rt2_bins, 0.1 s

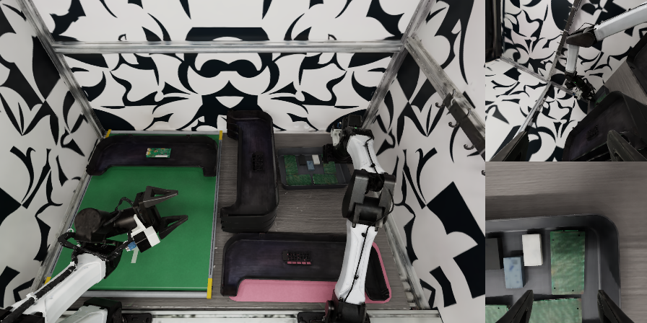R 557 -403 66, 38 0 -93, -2 -100 -1, 62. L 227 111 296, 23 -96 13, -41 -22 -89, 72. Camera -104 -43 911, 61 -1 -79, -1 -100 1

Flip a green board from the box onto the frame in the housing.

0 128 128 123 128 128 128 79 128 128 128 128 128 128 53
